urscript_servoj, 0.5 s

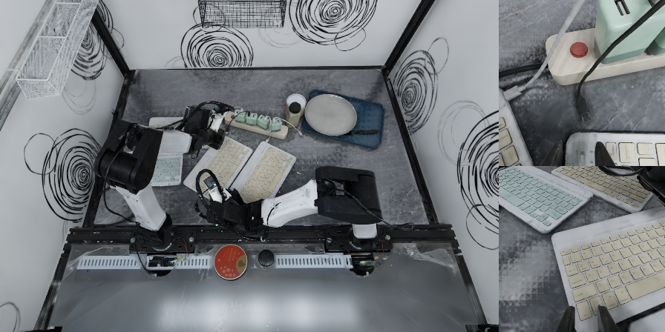R joints 84 111 57 14 38 30, 134 144 61, 66 53 -53, 63 -77 0, 21. L joints -23 101 46 11 10 8, 387 141 34, 59 -35 -73, -51 -86 -1, 26. Camera -168 28 854, 45 0 -89, -1 -100 -1
servoj([1.4728, 1.9451, 0.9902, 0.2427, 0.6646, 0.5156]) # right
rq_move(196) # right
servoj([-0.4066, 1.7691, 0.7998, 0.1912, 0.1730, 0.1398]) # left
rq_move(182) # left

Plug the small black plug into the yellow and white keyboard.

rq_move(193) # right
servoj([-0.4181, 1.7637, 0.7995, 0.2509, 0.1771, 0.1195]) # left
rq_move(184) # left
